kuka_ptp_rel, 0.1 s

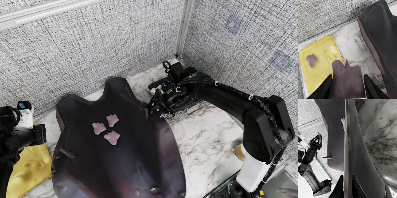R joints 2 111 84 -42 -61 47, 414 -148 178, 16 87 -47, -47 -36 -81, 15. L joints -5 125 117 -47 -4 16, 554 255 179, 57 1 -82, -30 -93 -21, 51. Camera 152 -2 752, 46 -27 -85, -51 -86 -1

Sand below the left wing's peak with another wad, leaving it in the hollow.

R: PTP_REL {A1 0.01, A2 0.00, A3 0.00, A4 0.04, A5 0.01, A6 0.06}
R: GRIP(10.6)
L: PTP_REL {A1 -1.46, A2 -1.38, A3 -0.70, A4 -0.85, A5 -1.41, A6 -0.46}
L: GRIP(10.2)
